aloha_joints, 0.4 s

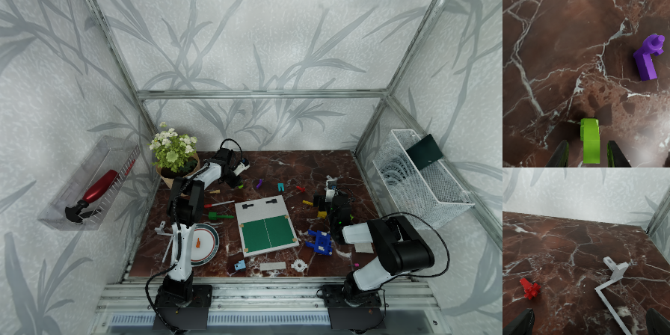R joints 8 91 21 52 14 -5, 391 -287 110, 95 -10 -30, -5 -99 16, 94. L joints -14 130 100 -34 16 31, 498 125 49, 31 -39 -87, -76 -64 1, 33. Camera -125 54 902, 64 0 -77, 0 -100 -1
[-0.249, 2.269, 1.738, -0.592, 0.274, 0.544, 0.35, 0.144, 1.592, 0.365, 0.914, 0.244, -0.092, 1.00]

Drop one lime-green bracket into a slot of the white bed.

[-0.260, 2.268, 1.731, -0.569, 0.254, 0.530, 0.34, 0.144, 1.592, 0.365, 0.914, 0.244, -0.092, 1.00]
